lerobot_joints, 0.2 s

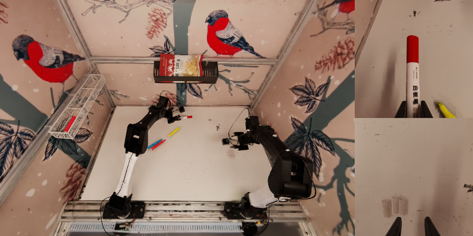R joints -6 90 65 -51 -20 -103, 326 -284 110, 23 31 -92, 95 11 28, 27. L joints -16 147 127 -34 38 58, 556 27 78, 26 -71 -65, -96 -14 -22, 15. Camera -100 46 874, 64 0 -77, 0 -100 1
{"right_j1.pos": -6.3, "right_j2.pos": 90.5, "right_j3.pos": 64.7, "right_j4.pos": -50.8, "right_j5.pos": -19.6, "right_j6.pos": -103.2, "right_grip.pos": 29, "left_j1.pos": -16.4, "left_j2.pos": 147.1, "left_j3.pos": 127.4, "left_j4.pos": -34.2, "left_j5.pos": 38.0, "left_j6.pos": 57.8, "left_grip.pos": 16}

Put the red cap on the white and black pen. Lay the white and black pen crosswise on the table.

{"right_j1.pos": -12.0, "right_j2.pos": 99.2, "right_j3.pos": 69.7, "right_j4.pos": -62.9, "right_j5.pos": -18.6, "right_j6.pos": -112.0, "right_grip.pos": 29, "left_j1.pos": -16.8, "left_j2.pos": 153.3, "left_j3.pos": 133.1, "left_j4.pos": -33.2, "left_j5.pos": 34.9, "left_j6.pos": 59.0, "left_grip.pos": 0}
